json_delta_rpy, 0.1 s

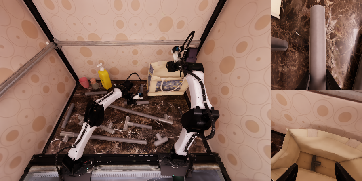R 532 -342 366, 86 13 -50, 21 -97 12, 65. L 434 -82 39, 2 -53 -85, -100 3 -4, 26. Camera -55 -51 795, 64 -4 -77, -6 -100 1

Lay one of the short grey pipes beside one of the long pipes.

{"right": {"position": {"x": -14.0, "y": 0.1, "z": 0.5}, "rotation": {"roll": -1.0, "pitch": 0.8, "yaw": 1.9}, "grip": 0.70}, "left": {"position": {"x": 0.2, "y": 0.2, "z": -0.3}, "grip": 0.00}}
